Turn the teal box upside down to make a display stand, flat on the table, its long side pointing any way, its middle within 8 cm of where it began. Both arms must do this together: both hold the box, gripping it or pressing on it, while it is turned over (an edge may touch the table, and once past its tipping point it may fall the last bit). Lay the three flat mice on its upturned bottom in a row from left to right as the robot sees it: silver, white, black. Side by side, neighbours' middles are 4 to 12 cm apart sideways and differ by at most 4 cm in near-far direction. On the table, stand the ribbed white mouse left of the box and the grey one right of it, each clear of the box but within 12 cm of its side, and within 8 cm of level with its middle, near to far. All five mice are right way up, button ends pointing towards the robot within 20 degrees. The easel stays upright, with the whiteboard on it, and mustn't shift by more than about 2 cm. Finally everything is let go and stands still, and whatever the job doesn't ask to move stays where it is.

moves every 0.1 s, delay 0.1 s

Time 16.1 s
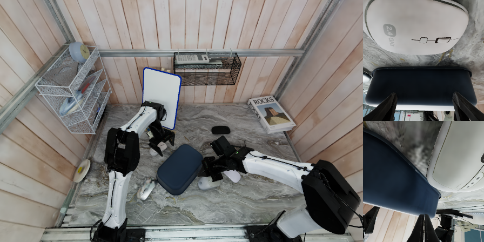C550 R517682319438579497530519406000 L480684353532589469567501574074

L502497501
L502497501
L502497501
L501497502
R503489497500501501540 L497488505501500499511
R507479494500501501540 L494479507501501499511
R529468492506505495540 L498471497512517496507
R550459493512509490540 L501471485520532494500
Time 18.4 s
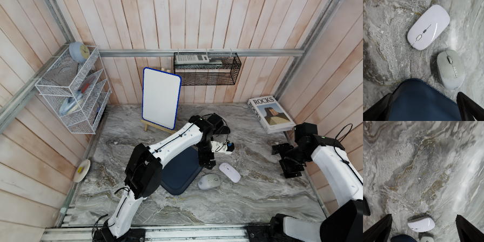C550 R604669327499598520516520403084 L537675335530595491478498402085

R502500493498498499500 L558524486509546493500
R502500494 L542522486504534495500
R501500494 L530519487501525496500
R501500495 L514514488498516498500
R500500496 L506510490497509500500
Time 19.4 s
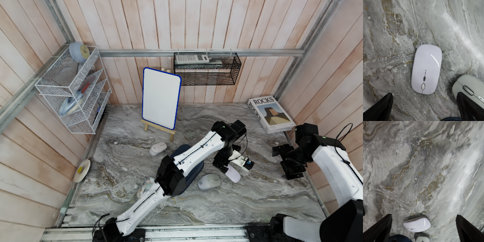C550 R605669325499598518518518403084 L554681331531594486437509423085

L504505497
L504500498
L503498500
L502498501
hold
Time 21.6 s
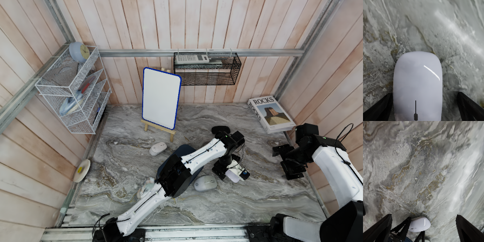C550 R605669325499598518518518403084 L556698329528594480427507432085

L498501499
L500499499501500500500
L502497500502501498500
L504495500503501497500
L506494501504501496500
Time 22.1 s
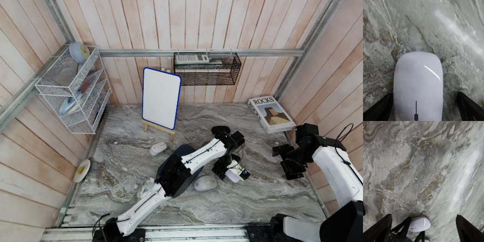C550 R605669325499598518518518403084 L556698329529594480427508432085

L505494501504501497500
L505494501504501497500
L505494501504501497500
L505495501503501497500
L505495501503501498500
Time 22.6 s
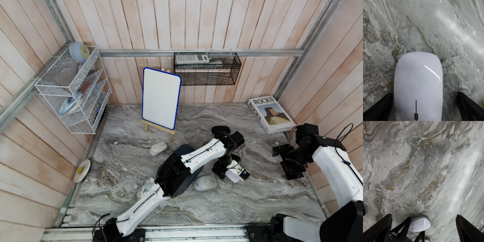C550 R605669325499598518518518403084 L556698329529594481427509432085

L505495501503501498500
L504495501503501498500
L501495501
L499496501
L499496501
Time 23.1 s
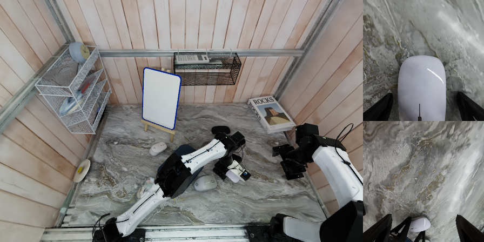C550 R605669325499598518518518403084 L558698329531593482427512433085

L499497501
L499497501
L499497501
L499497501
L499497501
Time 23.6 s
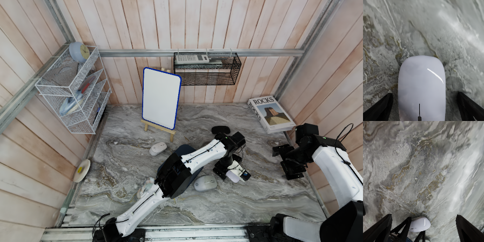C550 R605669325499598518518518403084 L558698329531594483426513434085

L499497501
L499497501
L499497501
L499497501
L499497501
L500497500500500500462
L500497500499500500462
L500487500499500500480
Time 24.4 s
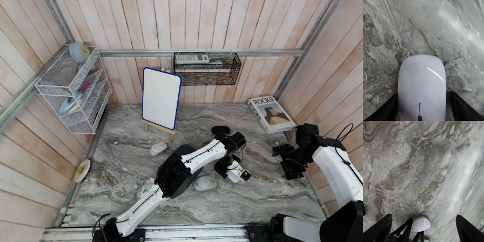C550 R605669325499598518518518403084 L558697329531594484426513434055

L501477500499500500492
L498462499500492500492
L492460496498484502492
L475470490495466505490
L467464490496450502490
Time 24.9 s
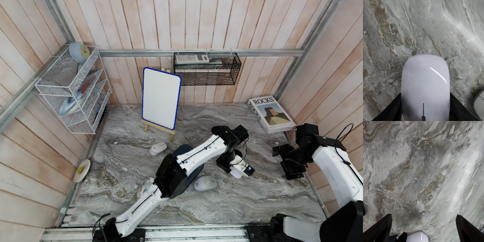C550 R605669325499598518518518403084 L552684327529595488438509422055

L461461495497440500490
L468456508501434496490
L469466517500432496490
L460480518496430500490
L454489517494430501490
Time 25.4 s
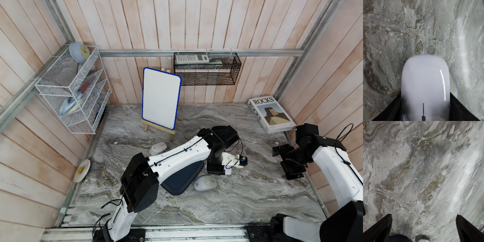C550 R605669325499598518518518403084 L536669324528596507499508400055

L448490520495429501490
L442489519496429500490
L439487519498429498490
L438491518500430497490
L439495518502431496490
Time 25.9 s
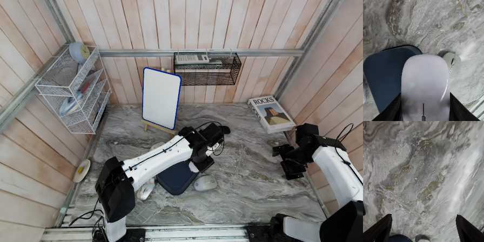C550 R605669325499598518518518403084 L512663329514596522578503437055

L448504518503437496490
L458510517504443495490
L472516515505455496490
L484517514506464496490
L494514514506475496490
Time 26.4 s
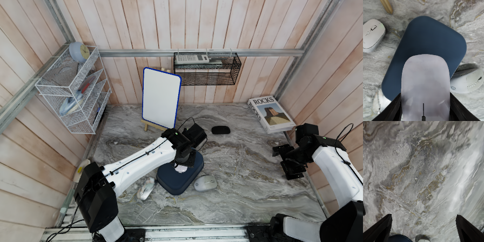C550 R605669325499598518518518403084 L498667331501596528599502488055

L498510513506483497490
L499506512506489498490
L499504511505492499490
L499502510504494500490
L499500509504495500490
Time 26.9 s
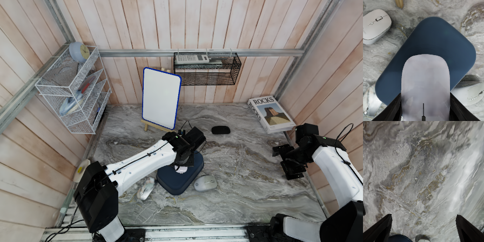C550 R605669325499598518518518403084 L498669332501595530600499497055

L499501508504496500490
L499501508504496500490
L498501507503497501490
L498501505
L499502503
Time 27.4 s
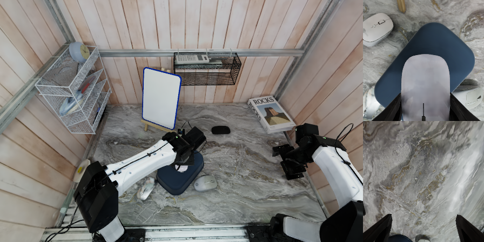C550 R605669325499598518518518403084 L498669334500594534600499500055

L499502502
L500502501
L500502500
L500502500
L500502500
L500502500
L500502500
L501502499
L501502499
hold
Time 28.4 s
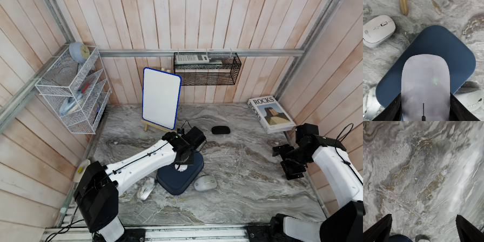C550 R605669325499598518518518403084 L497669334500594534600500501055

hold
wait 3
L500506499
L499513498499500500490
L499518498
L498522498
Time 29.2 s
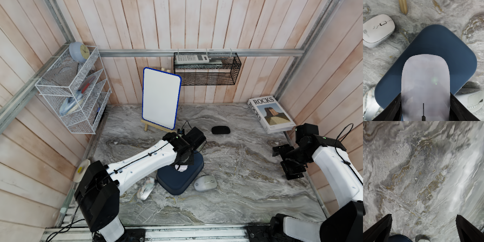C550 R605669325499598518518518403084 L497672334499594533600501501055

L500519499
L501516500
L502512501
L501511500
L500510500
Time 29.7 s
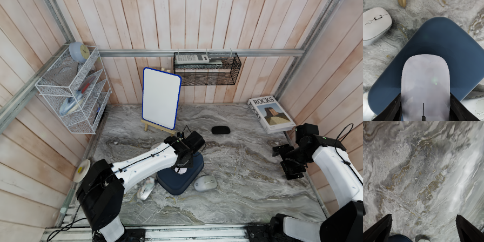C550 R605669325499598518518518403084 L497676334499594533600501501055

L500510499
L500508499
L499507499
L499506498
L499506498
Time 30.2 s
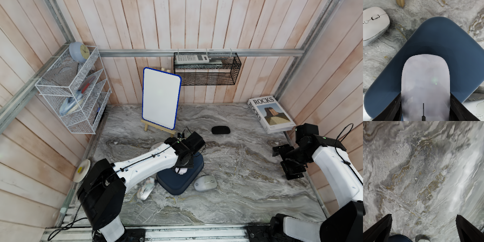C550 R605669325499598518518518403084 L497677334499594534600500501055

L498505498
L499504498
L500502499
hold
hold
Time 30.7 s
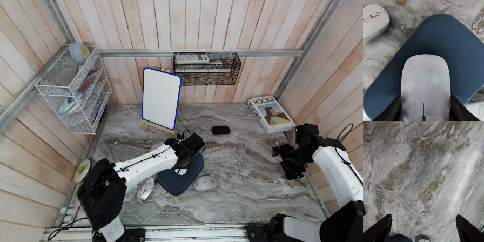C550 R605669325499598518518518403084 L497678334499594534600501501055

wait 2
L500503499
L500506499
L500506500
L500503500
hold
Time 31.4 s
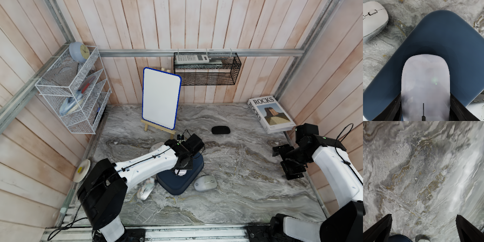C550 R605669325499598518518518403084 L497680333499594533600501501055

hold
hold
R490502499500494499505 L500491499500500500514
R479504498500487499505 L500481498500500500512
R460507496501471498500 L498460494499501501509
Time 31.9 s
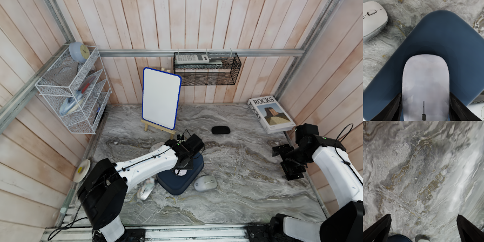C550 R603670324499599517521517404088 L496680333499595533600501501067

R446508495503457497500 L498440491499503500500
R441508495504443496500 L477452478496514501500
R442508496506435496500 L454475463493524503500
R448507498508429496500 L435503453491532505500
R452507498509425497500 L432519453492536505500
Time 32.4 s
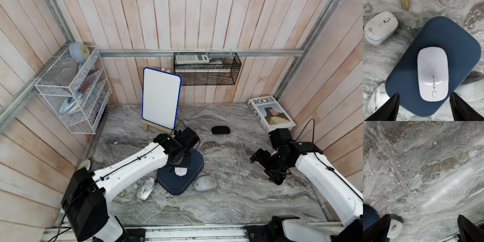C550 R579674321490598515583517447088 L482670324502596526599502484067

R455505499510423497500 L441525458495537501500
R455505500512421498500 L449524464499537498500
R454507499512420499500 L460519473502532496500
R453509498512420499500 L468515479504528496500
R451510497513419500500 L480510486504523496500
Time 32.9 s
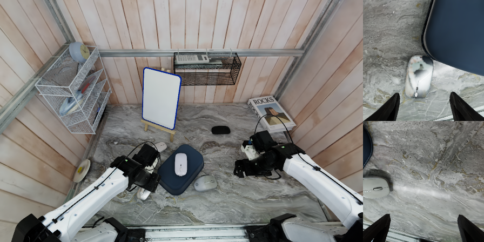C550 R562676319479597511590515540088 L458681310508598519590501456067

R448508497514419502500 L487507490504518497500
R442507497514421504500 L497502496504514497500
R436505498515422506500 L503498499503510497500
R433503500515432508500 L505496501503507497500
R434502501513441509500 L505495501503505497500
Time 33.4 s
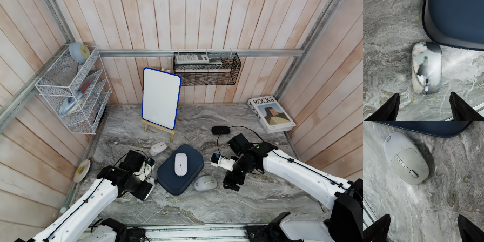C550 R544681316473596499527509596088 L455683307511598519585500447067

R446501501510457508500 L504496501502504498500
R455500501507468507500 L504496501502503498500
R471498502505481506500 L503497500502503498500
R481497501503488505500 L502497500
R488497501501493504500 L501498500
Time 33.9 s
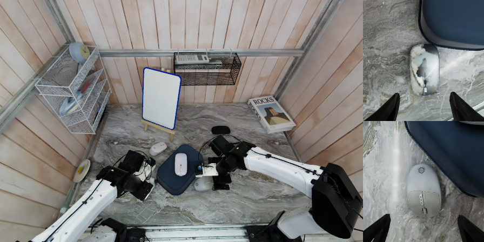C550 R531682316469595497489500599088 L456682308514597521583500444067

R490497501500495504500
R490497500499496503500
R490497500499497503500
R492498500499498503500
R495499499
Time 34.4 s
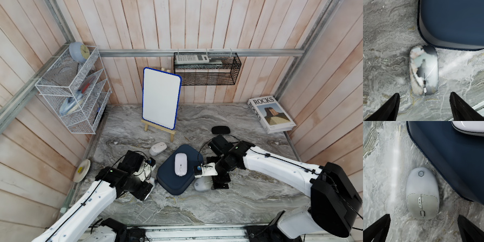C550 R529682316467594496486500599088 L456682308515597521583500444067

R497500499
hold
hold
hold
hold
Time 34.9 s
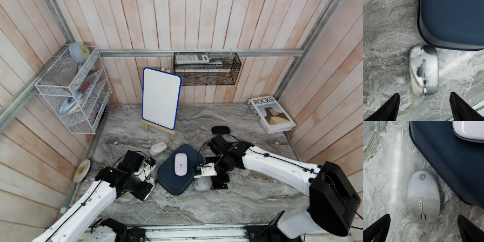C550 R528682316466594495485500599088 L456682308515597521583500444067

hold
R498508499500503499500
R495517498500505499500
R494528497499506499500
R497537496498506498500
R501536498499506498500
R500529500500504498500
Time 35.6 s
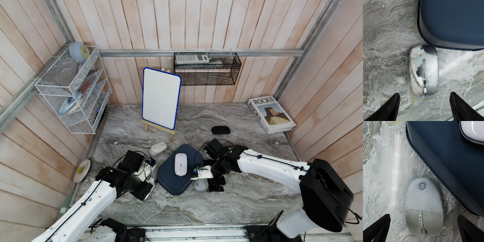C550 R525691315466594494488502599088 L456682308514597521583500444067

R501521502501504499500
R501517502501503499500
R504516499501503498500
R506515498500502497500
R507512497500502497500
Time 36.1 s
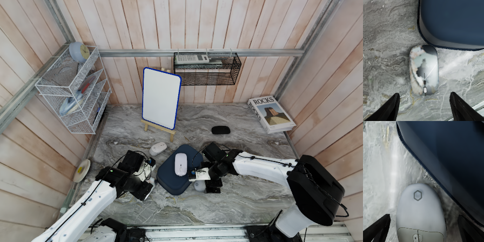C550 R523694316464593496489500599088 L456682308514597521583500444067

R508510498500502497500
R508509497499502497500
R509509497499502496500
R509509496499502496500
R509508496499502496500
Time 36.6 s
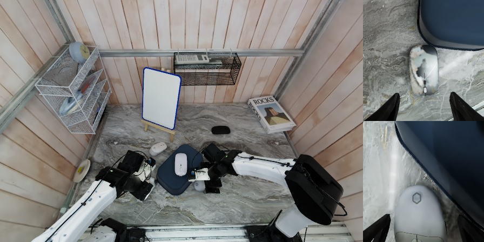C550 R523695316464593496489500599088 L456682308514597521583500444067

R508507497499502497500
R506505499
R503503500
R502501501
hold
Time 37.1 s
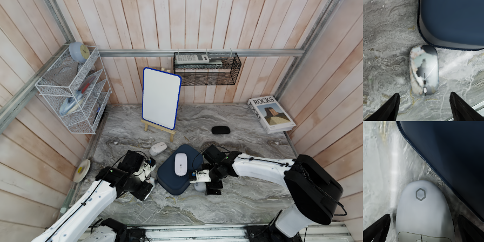C550 R525697315466594496491501600088 L456682308514597521583500444067

hold
hold
R500500499500500500465
R500500499500500500465
R500490500500500500482
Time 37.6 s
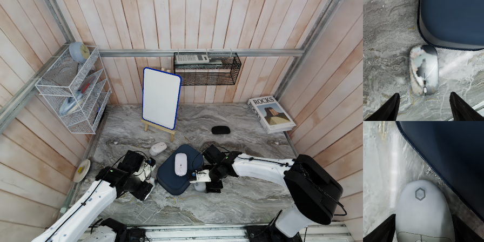C550 R525697315466594496491501600062 L456682308514597521583500444067

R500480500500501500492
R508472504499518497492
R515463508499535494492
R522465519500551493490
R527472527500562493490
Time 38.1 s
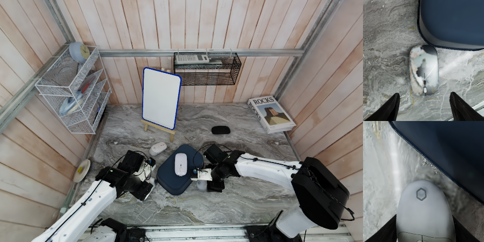C550 R530691316473596503522503597061 L456682308514597521583500444067

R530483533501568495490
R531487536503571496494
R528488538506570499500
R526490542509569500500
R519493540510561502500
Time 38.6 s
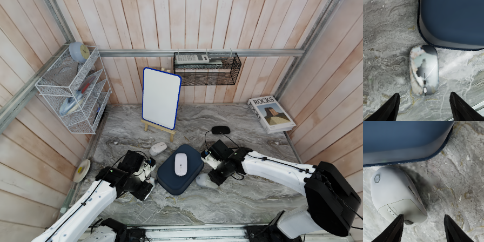C550 R541690325489598518582499557052 L456682308514597521583500444067

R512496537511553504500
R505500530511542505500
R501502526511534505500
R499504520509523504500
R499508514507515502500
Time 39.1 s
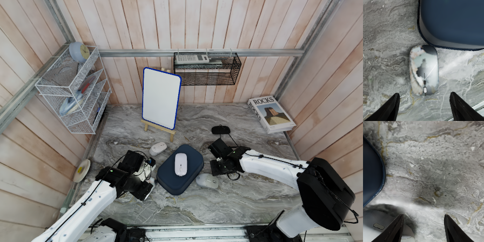C550 R544693333498596529600499507052 L456682308514597521583500444067

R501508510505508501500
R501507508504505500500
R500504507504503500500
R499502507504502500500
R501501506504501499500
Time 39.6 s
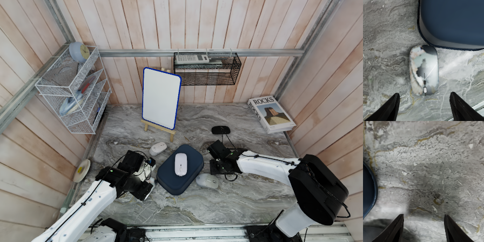C550 R544696334499595530600500502052 L456682308514597521583500444067

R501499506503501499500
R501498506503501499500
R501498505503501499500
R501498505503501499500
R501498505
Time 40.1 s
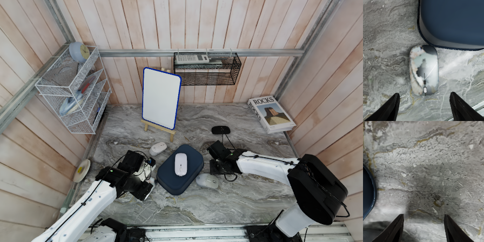C550 R544696334499595532600500502052 L456682308514597521583500444067

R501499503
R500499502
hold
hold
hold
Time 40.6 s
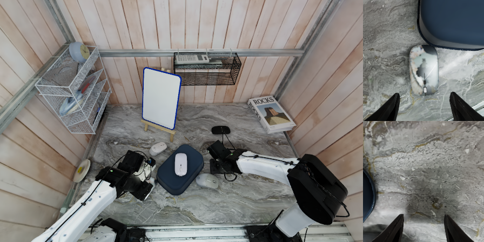C550 R544696335500594533600499501052 L456682308514597520583500444067

hold
R499489500500499500537
R499478500500499500537
R496463496498487499519
R492449494497474498500
R486455484495454497500
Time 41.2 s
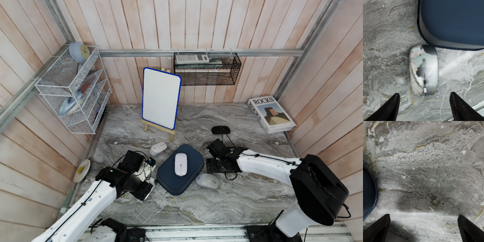C550 R543688335498595532599497513089 L456682308514597520583500444067

R481470474492438496500
R480488464490428495500
R477494460491423496500
R473491462494428500500
R471489464497434504500
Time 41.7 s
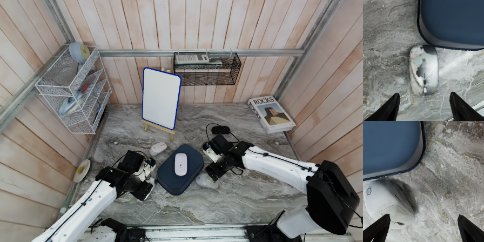C550 R537685325486598516560496580089 L456682308514597520583500444067

R473487469498448506500
R476487473498460507500
R483487481499474506500
R488487488499484506500
R492487492499491505500
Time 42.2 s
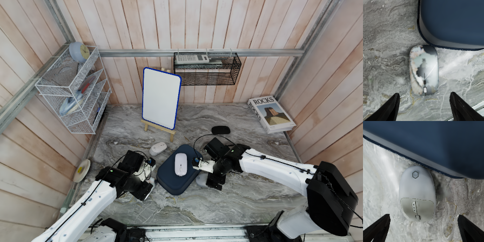C550 R532685319480598508527498596089 L456682308514597520583500444067

R493487494499494505500
R493487494499495505500
R493487494499496505500
R494488495499497505500
R495492497499498504500
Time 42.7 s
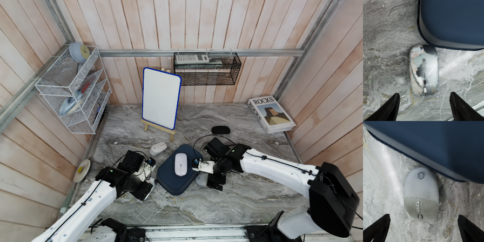C550 R530682318476597507523499597089 L456682308514597520583500444067

R498497498
hold
hold
hold
hold
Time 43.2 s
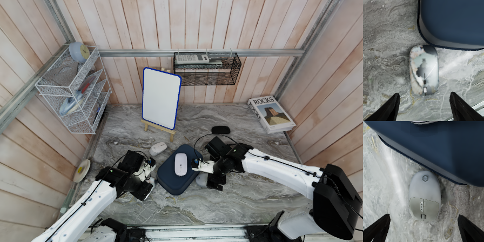C550 R529682318474596506522500598089 L456682308514597520583500444067

R499510501
R497518502500499499500
R497530501
R498540500
R499541498
R498535499
R496526501
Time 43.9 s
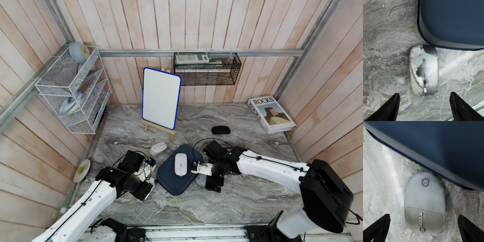C550 R529691318475597505521501598089 L456682308514597520583500444067

R497522500
R499520499
R501519497
R502517497
R503515496
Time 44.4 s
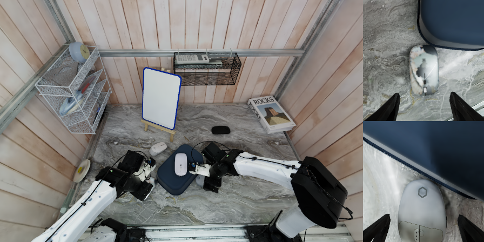C550 R527694319474596506521499598089 L456682308514597520583500444067

R503514495
R504514495498500497500
R504514495498500497500
R504512495498500497500
R503507498
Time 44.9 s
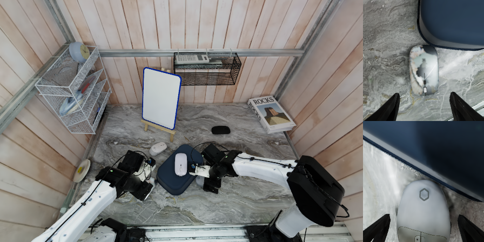C550 R528697318475597504520501598089 L456682308514597520583500444067

R501502500
hold
hold
hold
hold
R501500500501501500464
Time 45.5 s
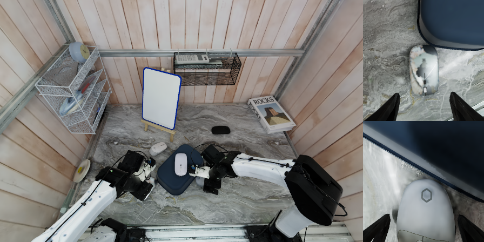C550 R528697318476597505520500598080 L456682308514597520583500444067

R501500500500501500464
R501500500500501500481
R500499500500500500492
R500499500500500500492
R501500500500500500492
R501499500
hold
R506491498
R511483497
R518477503499518499490
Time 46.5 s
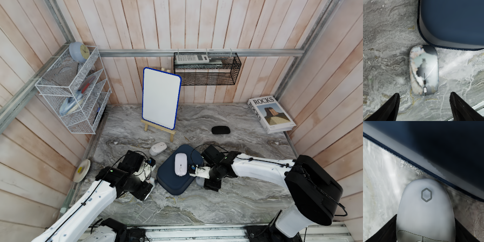C550 R529696317476597504522501598062 L456682308514597520583500444067

R522472510499535498490
R525478522499553497490
R525484531499563497490
R523486538501568499490
R521487542503569500490
